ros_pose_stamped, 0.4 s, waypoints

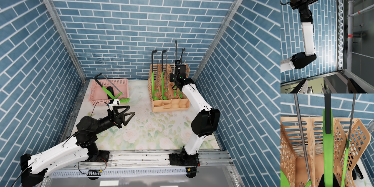R 533 -253 292, 86 -18 -48, -9 -97 21, 8. L 128 66 402, 35 -86 37, -3 38 92, 59. Camera -148 34 882, 63 -2 -78, 3 -100 5
right_pose: {position: {x: 0.5327, y: -0.2526, z: 0.2916}, orientation: {x: 0.860, y: 0.012, z: 0.497, w: 0.114}}
right_gripper: {position: 0.0078}
left_pose: {position: {x: 0.1278, y: 0.0664, z: 0.4021}, orientation: {x: 0.544, y: 0.141, z: 0.110, w: 0.820}}
left_gripper: {position: 0.0593}

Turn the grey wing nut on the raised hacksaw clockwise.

right_pose: {position: {x: 0.5517, y: -0.2608, z: 0.2454}, orientation: {x: 0.847, y: -0.010, z: 0.508, w: 0.156}}
right_gripper: {position: 0.0000}
left_pose: {position: {x: 0.1299, y: 0.0692, z: 0.3944}, orientation: {x: 0.505, y: 0.161, z: 0.097, w: 0.843}}
left_gripper: {position: 0.0601}
